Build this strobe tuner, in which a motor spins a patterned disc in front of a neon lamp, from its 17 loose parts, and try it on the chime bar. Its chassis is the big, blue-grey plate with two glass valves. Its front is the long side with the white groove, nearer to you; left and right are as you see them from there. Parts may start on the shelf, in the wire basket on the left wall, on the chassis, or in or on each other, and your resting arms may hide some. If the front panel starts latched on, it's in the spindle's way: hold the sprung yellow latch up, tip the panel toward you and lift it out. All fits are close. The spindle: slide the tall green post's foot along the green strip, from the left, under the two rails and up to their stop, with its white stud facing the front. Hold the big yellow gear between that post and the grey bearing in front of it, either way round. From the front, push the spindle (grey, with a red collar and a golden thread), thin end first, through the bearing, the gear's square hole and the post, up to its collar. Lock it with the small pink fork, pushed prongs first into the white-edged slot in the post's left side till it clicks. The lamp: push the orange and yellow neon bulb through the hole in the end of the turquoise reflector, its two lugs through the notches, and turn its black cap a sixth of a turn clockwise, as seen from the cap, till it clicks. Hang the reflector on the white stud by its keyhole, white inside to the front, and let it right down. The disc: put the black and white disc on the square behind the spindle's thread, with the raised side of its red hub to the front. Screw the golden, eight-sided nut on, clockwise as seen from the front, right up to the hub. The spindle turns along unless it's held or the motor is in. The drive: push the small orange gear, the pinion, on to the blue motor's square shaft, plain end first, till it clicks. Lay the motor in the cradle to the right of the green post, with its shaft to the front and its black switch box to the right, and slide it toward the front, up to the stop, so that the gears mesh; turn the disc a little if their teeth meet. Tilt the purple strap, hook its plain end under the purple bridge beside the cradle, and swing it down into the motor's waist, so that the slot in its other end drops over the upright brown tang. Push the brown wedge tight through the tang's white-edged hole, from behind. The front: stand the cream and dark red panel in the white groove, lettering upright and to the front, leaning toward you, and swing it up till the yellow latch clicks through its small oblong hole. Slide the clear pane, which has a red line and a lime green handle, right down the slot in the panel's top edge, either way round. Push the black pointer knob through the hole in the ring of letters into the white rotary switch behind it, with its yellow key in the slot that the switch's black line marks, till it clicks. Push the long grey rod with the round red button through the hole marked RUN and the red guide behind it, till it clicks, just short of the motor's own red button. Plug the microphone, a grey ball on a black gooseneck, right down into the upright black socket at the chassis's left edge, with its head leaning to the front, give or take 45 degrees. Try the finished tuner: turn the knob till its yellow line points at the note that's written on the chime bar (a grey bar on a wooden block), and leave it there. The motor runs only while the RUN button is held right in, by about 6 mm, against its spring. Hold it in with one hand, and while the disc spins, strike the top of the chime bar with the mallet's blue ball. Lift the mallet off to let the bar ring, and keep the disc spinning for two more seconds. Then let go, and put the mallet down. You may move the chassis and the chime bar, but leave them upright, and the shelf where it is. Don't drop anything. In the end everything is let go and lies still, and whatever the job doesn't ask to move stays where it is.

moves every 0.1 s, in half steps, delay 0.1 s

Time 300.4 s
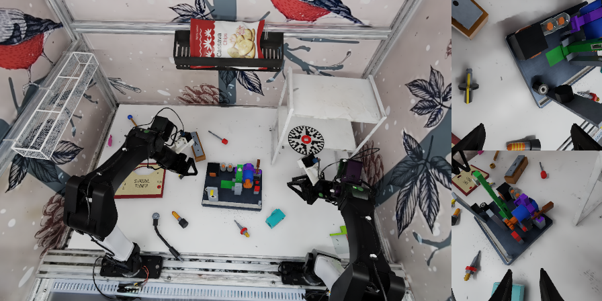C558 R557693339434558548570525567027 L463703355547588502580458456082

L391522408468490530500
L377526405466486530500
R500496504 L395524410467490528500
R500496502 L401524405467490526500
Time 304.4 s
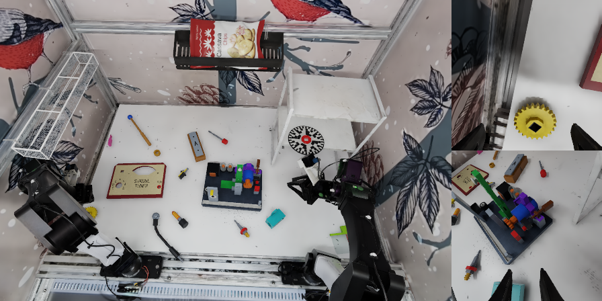C558 R557694339434558548570525566027 L366721333495599511598503520082

L533512438473498485500
L533512438473498485500
L535510442475498485500
L535510448479498485500
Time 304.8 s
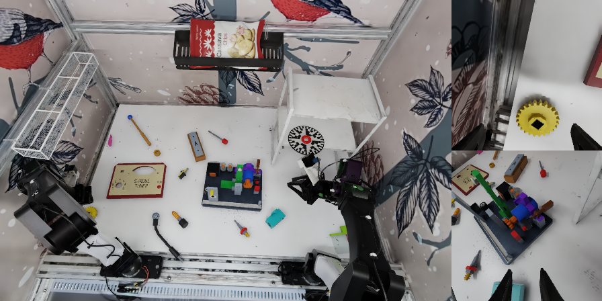C558 R557694339434558548570525566027 L366721330494600507598504520082

L534510458483498485500
L532508468487500487500
L527506476489500489500
L519502487494500492500
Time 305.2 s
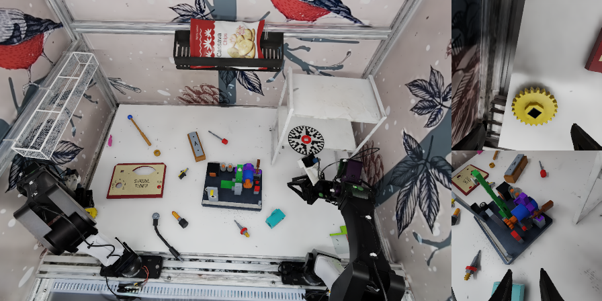C558 R557694339434558548570525566027 L368722327498600502598502521082

L512500493
L506500500
hold
hold
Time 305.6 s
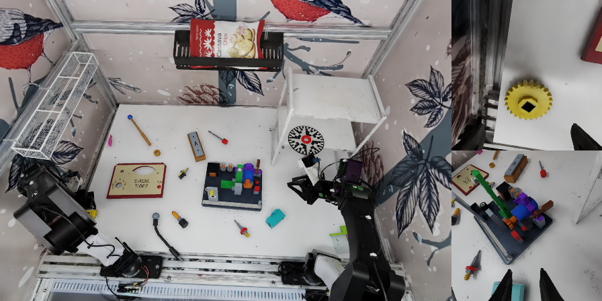C558 R557694339434558548570525566027 L370722325501600499598500521082

L498500504
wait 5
L500504502502486500500
L500510500502472500500
L502514498502460500500
L502516498502454500500
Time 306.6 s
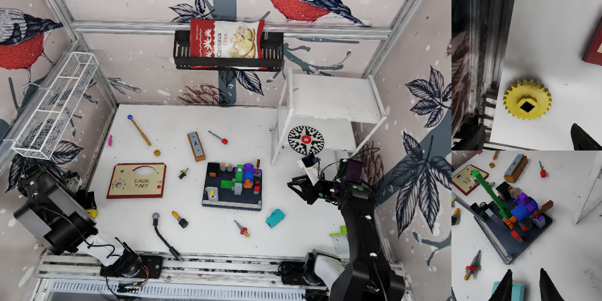C558 R557694339434558548570525566027 L370723325501600499596499527082

L500522502504464502500
L498530504504476502500
L496534506504486502500
L494534508504492502500
